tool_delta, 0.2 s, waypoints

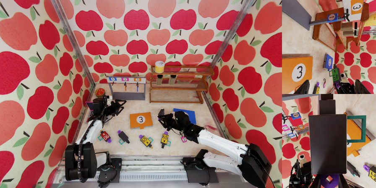R 130 722 382, -67 46 58, 19 86 -47, 26. L -127 681 466, 74 30 60, 32 -94 7, 70. Camera 889, 0 77 64, 100 0 0

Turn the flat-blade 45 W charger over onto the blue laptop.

R467443517529487497474 L476511514488487494501
